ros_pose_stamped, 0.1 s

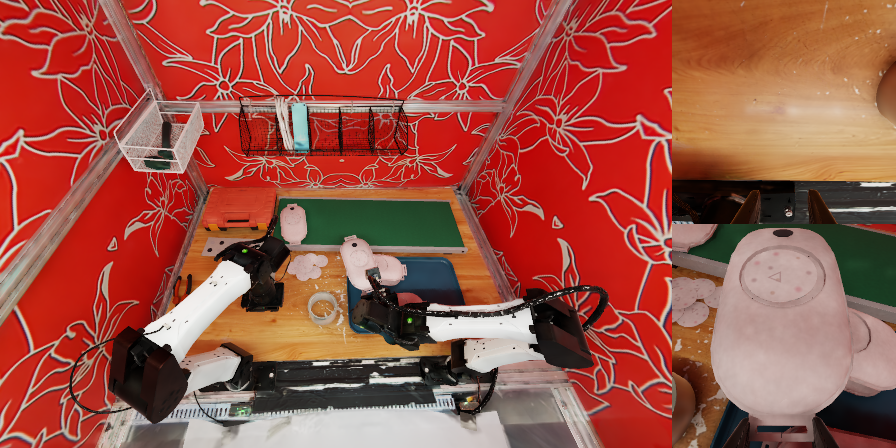R 193 -67 114, 81 15 -57, 23 -97 8, 37. L 149 223 120, -1 0 -100, 0 -100 0, 31. Camera -150 61 856, 63 -4 -78, -3 -100 2
right_pose: {position: {x: 0.1932, y: -0.0674, z: 0.1139}, orientation: {x: -0.877, y: -0.123, z: -0.464, w: 0.018}}
right_gripper: {position: 0.0370}
left_pose: {position: {x: 0.1493, y: 0.2228, z: 0.1198}, orientation: {x: 1.000, y: 0.002, z: -0.004, w: 0.001}}
left_gripper: {position: 0.0310}

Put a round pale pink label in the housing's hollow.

right_pose: {position: {x: 0.2124, y: -0.0721, z: 0.1331}, orientation: {x: -0.867, y: -0.112, z: -0.483, w: 0.055}}
right_gripper: {position: 0.0241}
left_pose: {position: {x: 0.1493, y: 0.2228, z: 0.1198}, orientation: {x: 1.000, y: 0.003, z: -0.005, w: 0.001}}
left_gripper: {position: 0.0300}
